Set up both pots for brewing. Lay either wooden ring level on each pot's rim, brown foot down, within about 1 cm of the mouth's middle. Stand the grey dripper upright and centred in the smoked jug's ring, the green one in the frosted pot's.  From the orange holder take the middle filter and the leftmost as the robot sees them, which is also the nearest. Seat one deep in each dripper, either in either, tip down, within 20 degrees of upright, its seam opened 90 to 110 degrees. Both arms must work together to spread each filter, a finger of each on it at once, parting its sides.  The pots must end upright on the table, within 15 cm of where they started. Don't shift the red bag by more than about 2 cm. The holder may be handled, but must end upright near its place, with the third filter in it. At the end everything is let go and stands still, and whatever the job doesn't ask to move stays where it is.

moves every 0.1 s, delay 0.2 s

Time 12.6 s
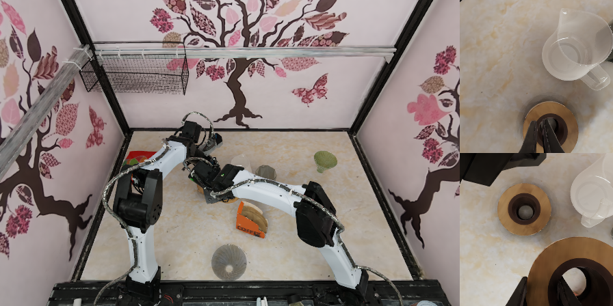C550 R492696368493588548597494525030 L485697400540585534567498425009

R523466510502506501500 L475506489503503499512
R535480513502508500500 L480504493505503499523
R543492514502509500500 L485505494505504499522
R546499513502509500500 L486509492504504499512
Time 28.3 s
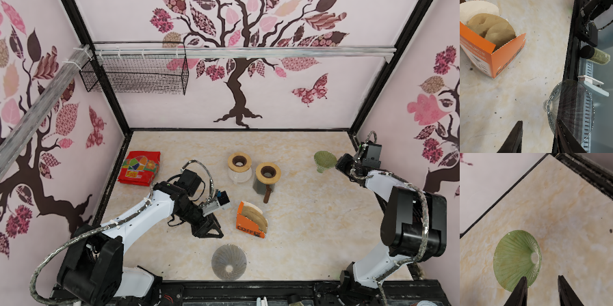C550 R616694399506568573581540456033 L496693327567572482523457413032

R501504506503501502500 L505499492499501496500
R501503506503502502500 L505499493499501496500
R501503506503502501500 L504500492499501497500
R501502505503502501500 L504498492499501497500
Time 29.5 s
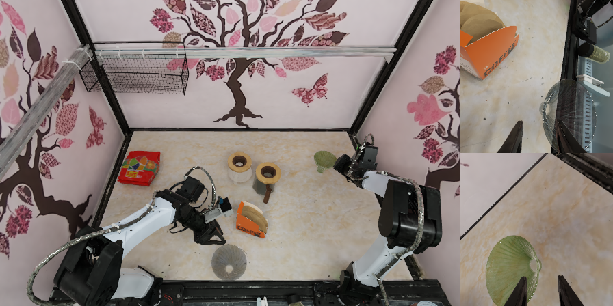C550 R616699402506567574580542456033 L498696324569570481521456413032

R500496501 L499500497
R500497500 L499500498
R500498500
R500498500
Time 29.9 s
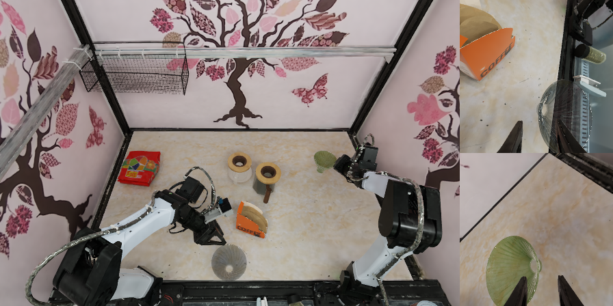C550 R616699402506566575579542456033 L498695323569569480520455413032

R500498500
R500498500
R498502505
R496506510
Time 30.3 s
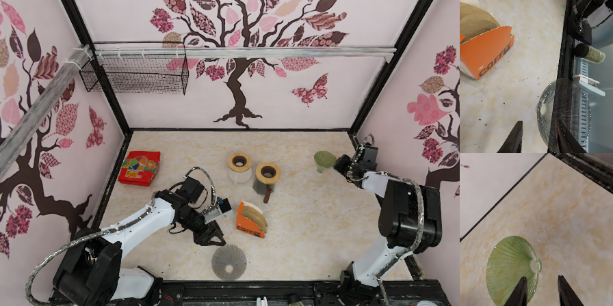C550 R616699402506566575579542456033 L498695323569569479520454413032

R496510513
R495515514
R497514515
R497510516
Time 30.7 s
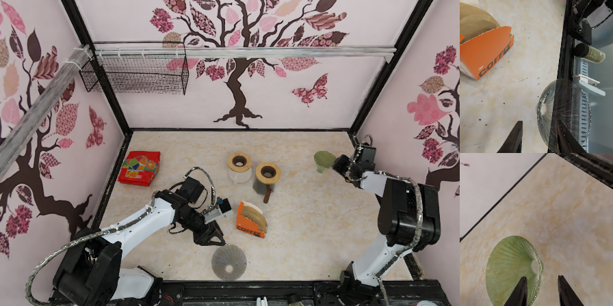C550 R615701403505566575579543456033 L498695323569569479520454413032

R499504514502501498495
R501500512503501498495
R502498509502501498492
R503499508501502498492
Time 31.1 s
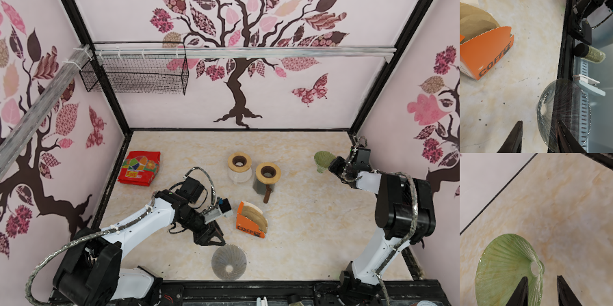C550 R613705405504567574579543457029 L498695323569569479520454413032

R503501507500502499492
R503501506500502499492
R502501505500501499492
R502501502500501499493
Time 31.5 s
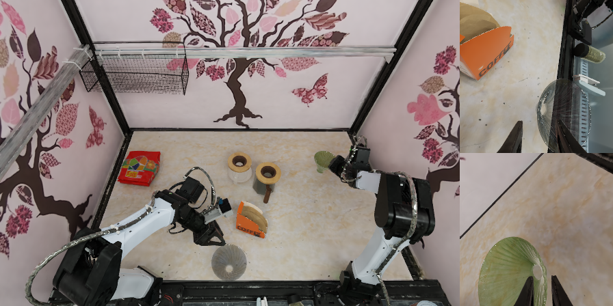C550 R614704407505566575579543457018 L498695323569569479520454413032

R501500501500500499494
R500501501500500500495
R500500500500500500495
R500500500500500500495
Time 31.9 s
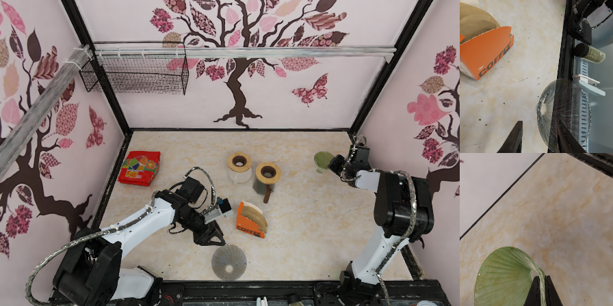C550 R614704407506565575579543456007 L498695323569569479520454413032

R500500500500500500495
R499486500500500500506
R499472500
R496454500500499500500
R493438500501497500500
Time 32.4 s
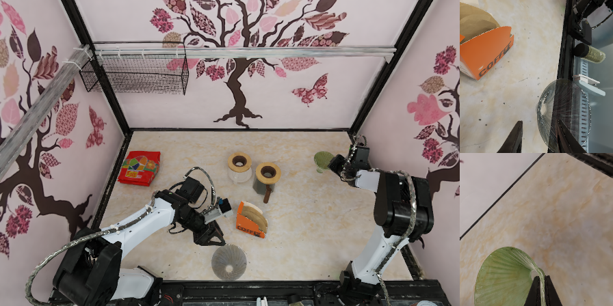C550 R614704408506566575579542456007 L498695323569569479520454413032

R478429500503493500500
R464430498503488500500
R454448495501485500500
R452463492499484500500
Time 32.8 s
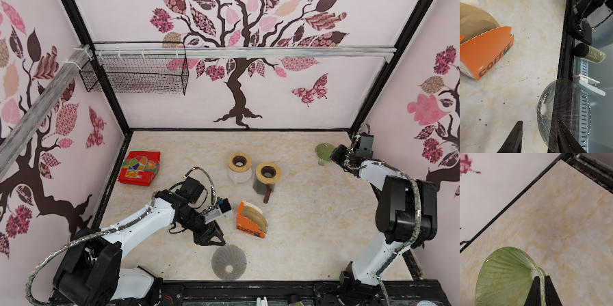C550 R611690410505566575580542458007 L498695323569569479520454413032

R455471492499484501500
R457470493500484501500
R456464495502484501500
R456461496504484501500
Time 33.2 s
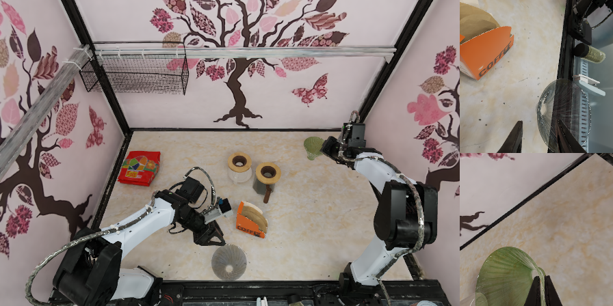C550 R597682410494568573586541469007 L498695323569569479520454413032

R454463496504483501500
R454467495503483502500
R454469495502483502500
R453474496502482502500
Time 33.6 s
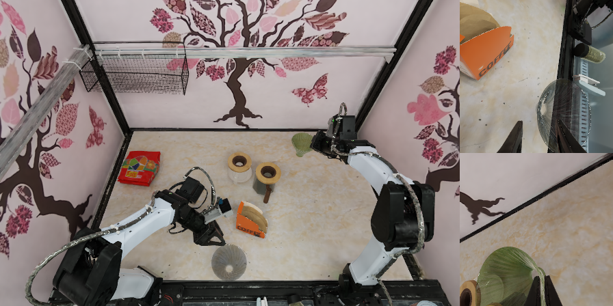C550 R584675411484567572589541481007 L498695323569569479520454413032

R452480496501482501500
R452488496500482501500
R451493496499481501500
R451494496499481501500
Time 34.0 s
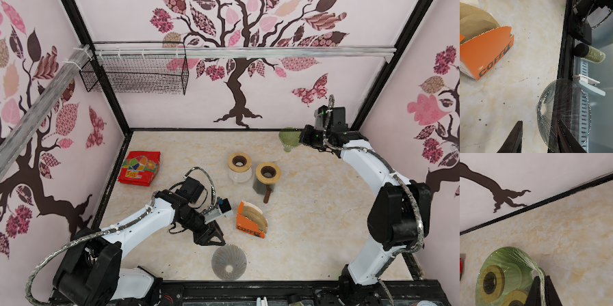C550 R569668412472565570591542497007 L498695323569569479520454413032

R451493496500481501500
R451494496500481502500
R451495495500481502500
R452496496501482502500
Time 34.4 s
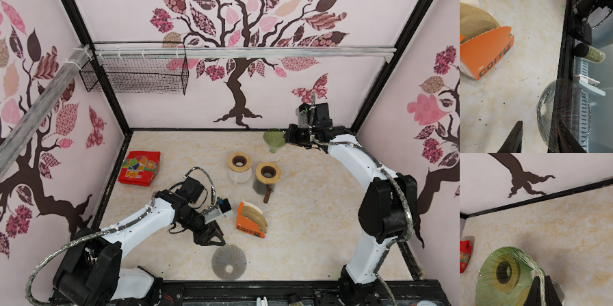C550 R554668412462567564590541511007 L498695323569569479520454413032

R452498495501482502500
R455498495501482502500
R460497495500483502500
R467496495500486502500
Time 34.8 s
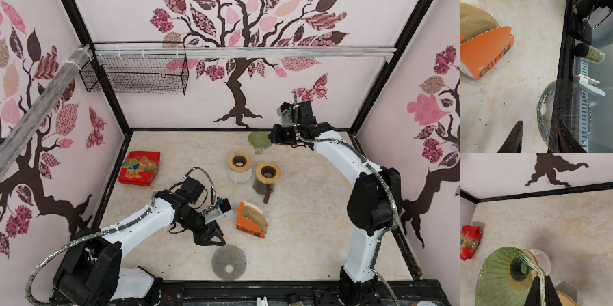C550 R539670413452567557588541525007 L498695323569569479520454413032

R479494495500490502500
R483494494500491503500
R484494494500491503500
R483494495501491503500
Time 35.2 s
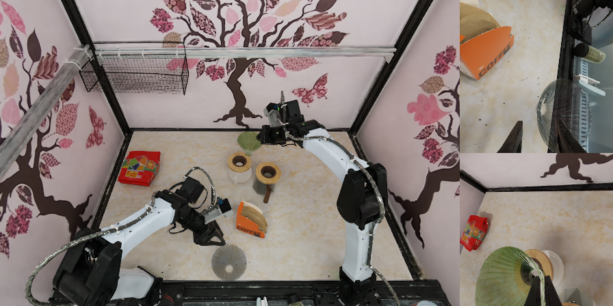C550 R530671413447567551585542534007 L498695323569569479520454413032

R483494494500491502500
R484494494500492502500
R485492494500492503500
R487493494500492503500
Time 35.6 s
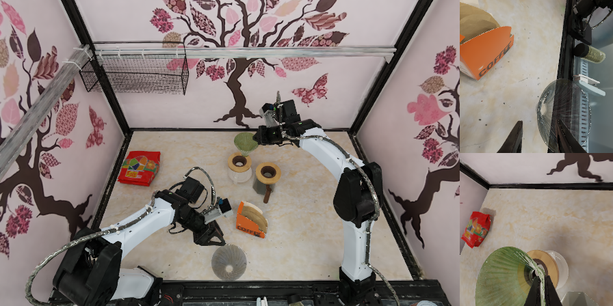C550 R526672414444567549583542537007 L498695323569569479520454413032

R487494494500492503500
R489494494500493502500
R491493493500494502500
R494492493500495502500
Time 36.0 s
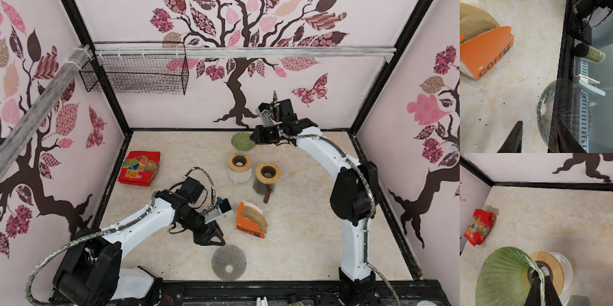C550 R523672414442567547581542540007 L498695323569569479520454413032

R495492494500496503500
R496491495500496503500
R496491495500496503500
R497492495500497502500
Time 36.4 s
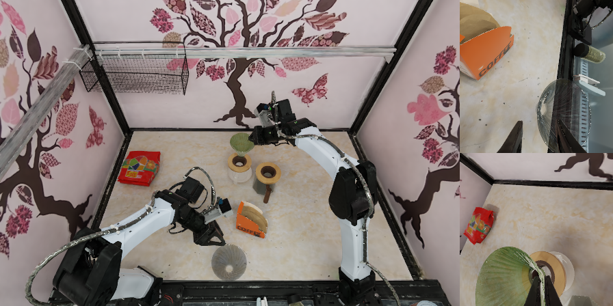C550 R523672414442567546581542541007 L498695323569569479520455413032

R498493497501498502500
R499495498
R500496498
R501496499
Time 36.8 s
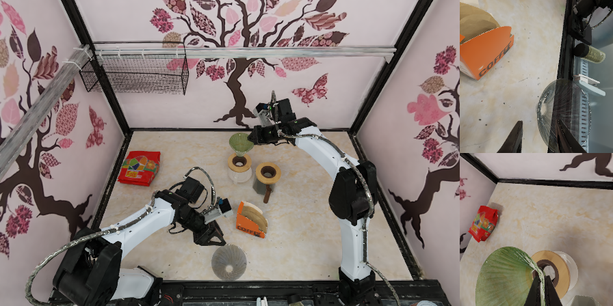C550 R521671413440566544579543543007 L498695323569569479520455413032

R501496499
R501496500
R501497500
R501497500
R501497500
R501497500
R501497500
R501497500
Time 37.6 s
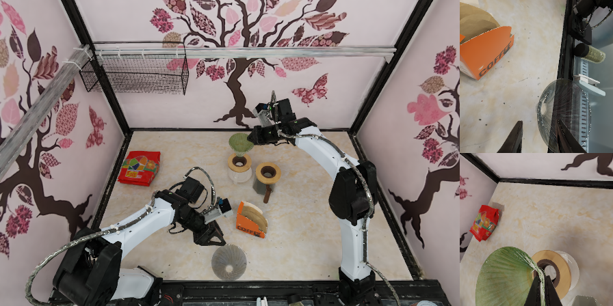C550 R521671412439566544579544544007 L498695323569569479520455413032

R501497500
hold
hold
hold
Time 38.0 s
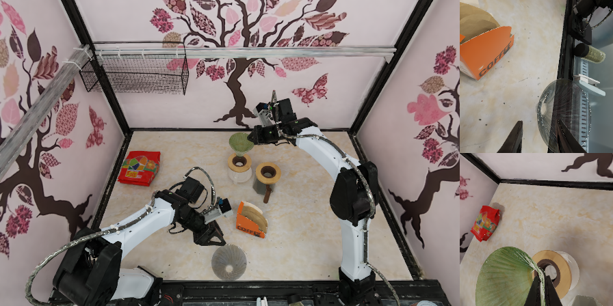C550 R521670412439566544579544544007 L498695323569569479520455413032

hold
R500511502497501497500 L502506498
R499521504494501494500 L505512497
R499527504494501494500 L506517494499500500500
R499533504494501495500 L506519492
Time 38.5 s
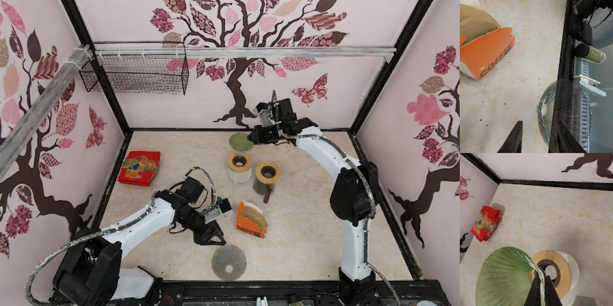C550 R521670412439566544579544544007 L498695323570569480520455413032

R499541502494501495500 L505518493
R499543502494501495500 L505517494
R499540503495501496500 L504515495
R498535505496500497500 L502512496
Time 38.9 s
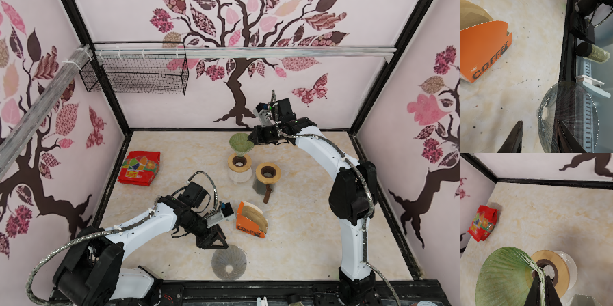C550 R522672413440567544580543543007 L500699321570569480519455413032

R498533506497500497500 L501509498
R498533506497500497500 L500508497497500502500
R499532504496500497500 L499508496497500502500
R499533504496500497500 L499508495497500502500
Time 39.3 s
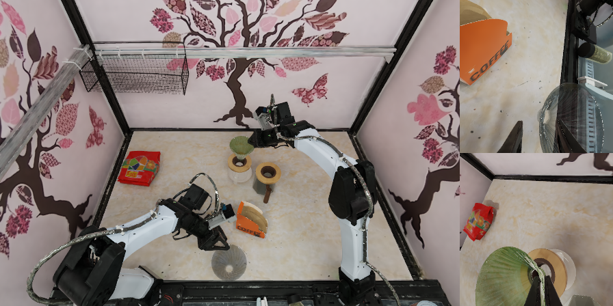C550 R522676413441568544580542542007 L501700321570568481519456412032

R499534504496500497500 L499506496
R499534503496500497500 L499504497
R499531503496500497538 L499502499499500501495
R499529503496500497538 L500501499500500500495
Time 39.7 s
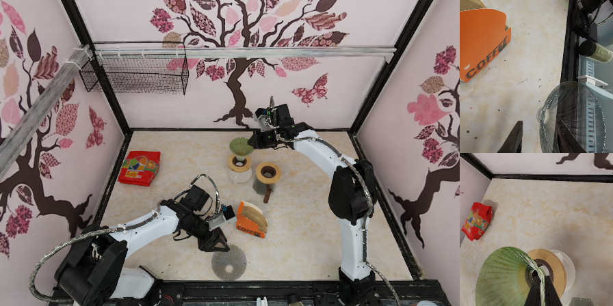C550 R522678413441568544580542543007 L501702320569569480520454413032

R500528503495500497522 L500501499500500500492
R500529501494501496500 L500500499500500500492
R501530500494500496500 L500499500500500500492
R501530500494500496500 L500499501500500500492
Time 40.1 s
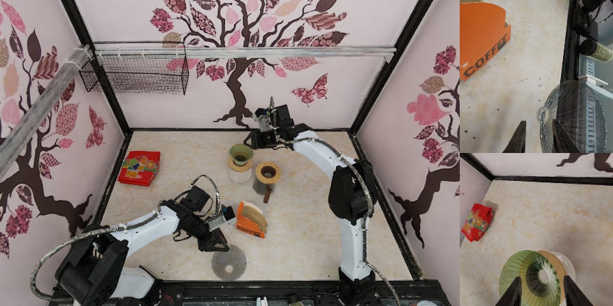C550 R522678414440567545580542543044 L501703320569569479520454414024

R501527500494500497500 L500499501500500500492
R501519500496501497500 L500499501500500500493
R501509499 L500499501500500500494
R502501498 L500499501500500500495
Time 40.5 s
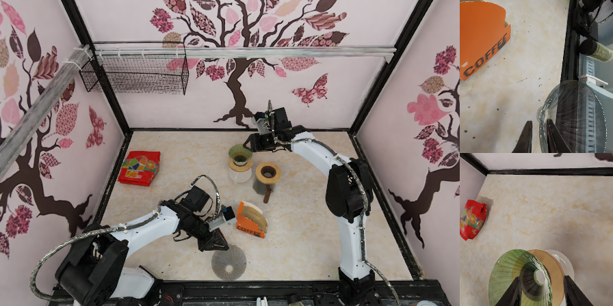C550 R521684414442570542580542542044 L501703320569569479520454414012

R501499498 L500499500500500500495
R500499498 L500499500500500500495
R500499498 L500499501500500500495
R500498498 L500499500500500500495
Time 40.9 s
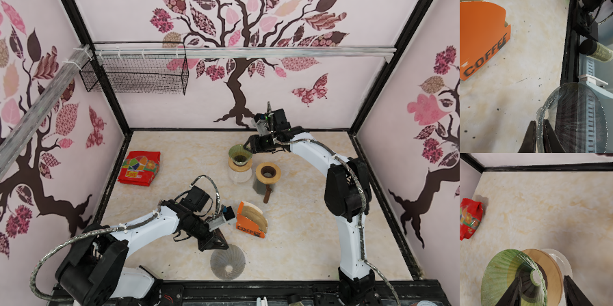C550 R522686414443571542581542541044 L501703320569569479520454414006

R500498499 L500499500500500500506
R500498499
R500498499
R500498499
R500498499
R500497500
R500496500
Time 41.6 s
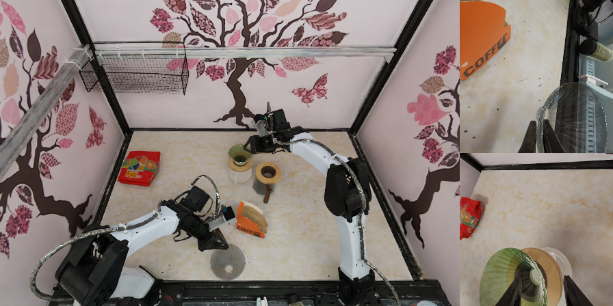C550 R522686414443571541582541540044 L501703320569569479520454414006

R500496500
R500496500
R500496500
R500497500
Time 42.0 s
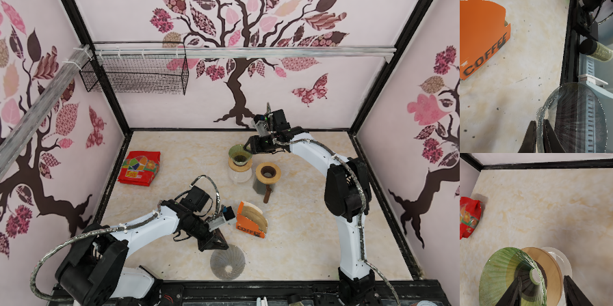C550 R522687414443571541582541540044 L501703320569570479520454414006

R500496500
R500497500
R503488503 L501485501
R506479506 L501470501
R510467509 L502453503501499499500
R513457513 L503444503501498498500
R518472497502493499500 L503449507498492499500
R524493479500488496500 L504458511496488501500
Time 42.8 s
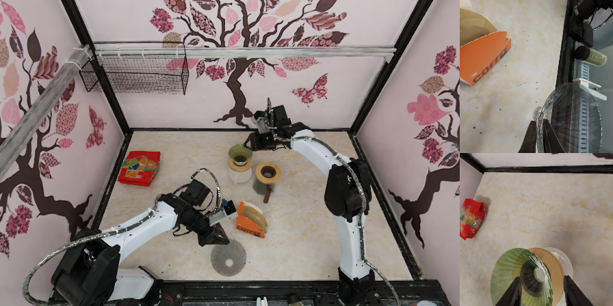C550 R522680414443571542581541541044 L502693322569570481520456412005

R523510469498486494500 L504469511495486502500
R519511462500483494495 L506474516496484501500
R516506461503481495495 L508476519497482500500
R516505461504481496493 L510476521498482499500
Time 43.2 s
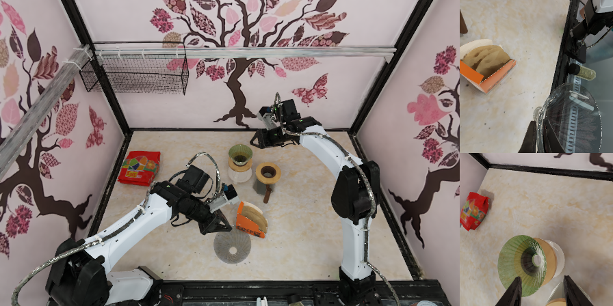C550 R528675409443573538580537548043 L503679326571570488529456415005

R517505461505481496492 L512473524499482499500
R517507461505480496493 L514471528501481498500
R516508462504481496500 L515471529502482497500
R516509461504480495494 L515475531502481497500
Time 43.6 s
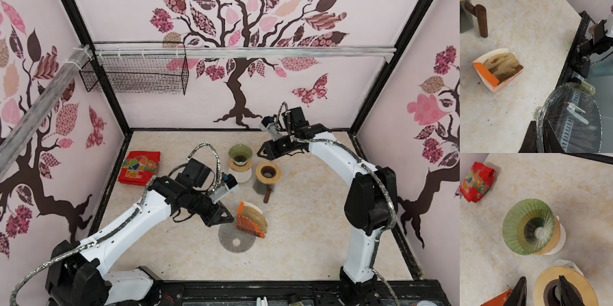C550 R533677396441575531572531562033 L505673331570571498544454422005

R517510460503480495495 L515476533502480498500
R517511460502481495500 L515476533502481497500
R517511458502481496494 L516476534503480497500
R518512457502480495495 L516477535504480496500
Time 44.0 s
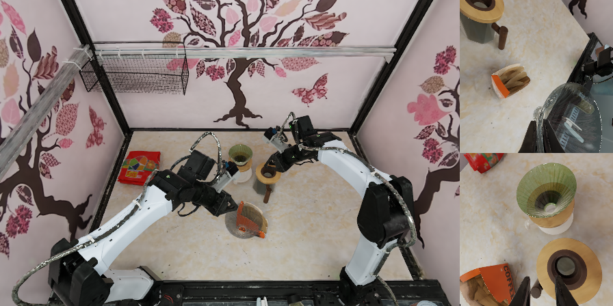C550 R538678384441577525562523575026 L508667338569572509557454431005

R517512458501481496500 L516478534504480496500
R517512457501480496495 L516479536505480496500
R517514456501480495495 L516479537506480496500
R517514456500481495500 L516479536506480495500
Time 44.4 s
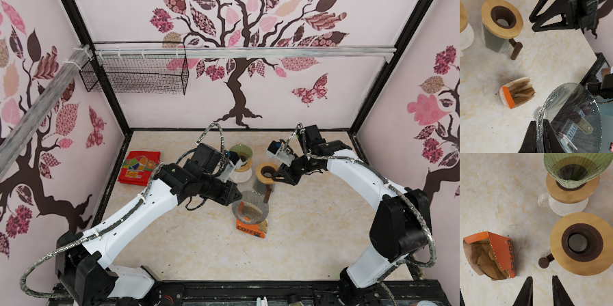C550 R543680371443580518549515586020 L511663345565574520569455443005

R517514455500481495494 L516481537506480495500
R518514455499481495495 L516481538507479495500
R518514456499482495500 L516481537507480495500
R519515455499482494500 L517482540507478495500
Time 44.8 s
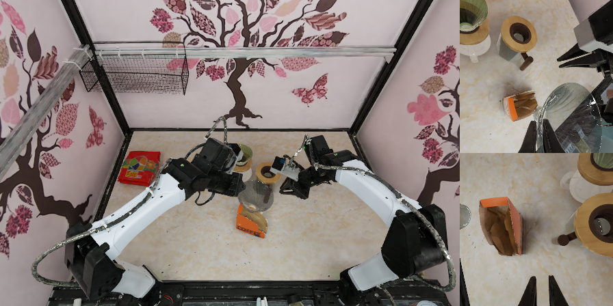C550 R548682359445582512533508594013 L514662352559575531578457456005

R520515454499482493500 L518483543508476494500
R516514464497486494500 L516484537508480494500
R512512477496491495500 L516486538508478494500
R507511488494495497500 L516486541508476494500
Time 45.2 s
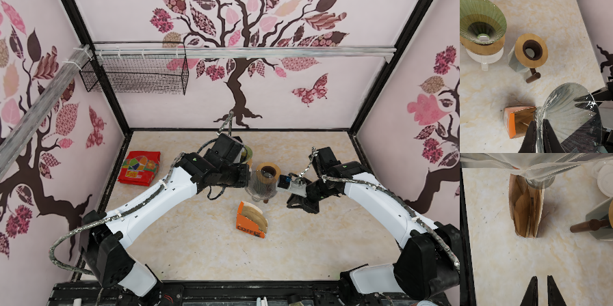C550 R553684346447584507517502599012 L518662361551576541586458470005

R506510492494498497500 L519488547509473494500
R505510493493499498500 L519492549509471494500
R505510493493500498500 L514491538509477494500
R505509493493500498500 L512490535509478494500
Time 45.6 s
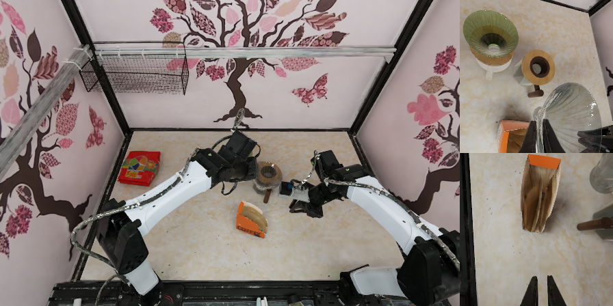C550 R554684343448585505511500599012 L522663369540576551591460488005

R504509494493500498500 L510487532509480494500
R502507496495500499500 L512486533509480494500
R501504498497500500500 L508490526508484495500
L506493521506486496500
